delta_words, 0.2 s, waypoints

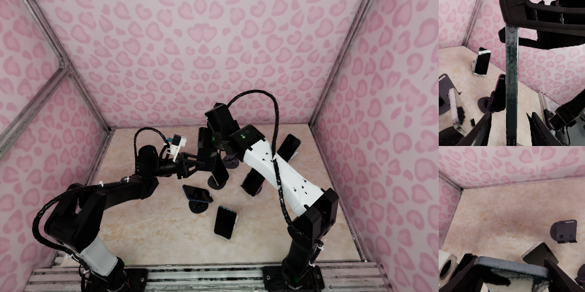R -43 574 512, -36 66 65, 93 32 19, 72. L -79 651 461, 98 2 19, 17 -51 -84, 41. Camera 882, -1 77 64, 100 2 0

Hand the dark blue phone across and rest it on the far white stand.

R close 11 L left 1 down 1 tipaway 0 close 14
